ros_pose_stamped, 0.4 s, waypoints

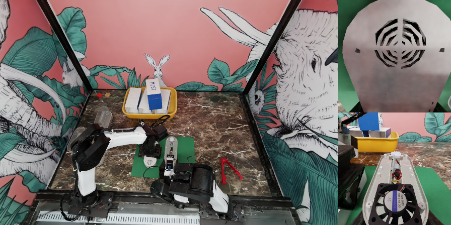R 206 -54 43, 99 3 -16, 3 -100 1, 61. L 231 56 21, -2 1 -100, 0 -100 -1, 70. Camera -106 -73 878, 60 5 -80, 8 -100 0
right_pose: {position: {x: 0.2057, y: -0.0540, z: 0.0429}, orientation: {x: -0.760, y: -0.014, z: -0.650, w: 0.006}}
right_gripper: {position: 0.0610}
left_pose: {position: {x: 0.2305, y: 0.0556, z: 0.0208}, orientation: {x: -1.000, y: -0.002, z: 0.008, w: 0.007}}
left_gripper: {position: 0.0698}

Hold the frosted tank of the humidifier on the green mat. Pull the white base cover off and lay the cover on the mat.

right_pose: {position: {x: 0.2052, y: -0.0551, z: 0.0410}, orientation: {x: -0.763, y: -0.021, z: -0.646, w: 0.005}}
right_gripper: {position: 0.0201}
left_pose: {position: {x: 0.2349, y: 0.0574, z: 0.0207}, orientation: {x: -1.000, y: -0.001, z: 0.003, w: 0.002}}
left_gripper: {position: 0.0875}
